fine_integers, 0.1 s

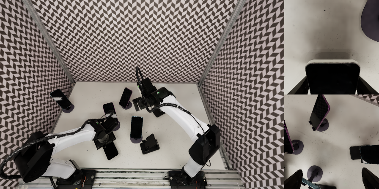R 357 -59 237, 49 22 -84, 43 -90 1, 98. L 190 170 39, 12 5 -99, 52 -85 2, 71. Camera -96 -47 869, 63 0 -78, 1 -100 1
35653,-5917,23665,-28382,-6382,-8324,9798,19012,17026,3881,-30047,-8461,-2080,7101

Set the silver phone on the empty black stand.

35654,-5906,23660,-28375,-6382,-8332,9840,18890,15654,7196,-30594,-7433,-2598,5966
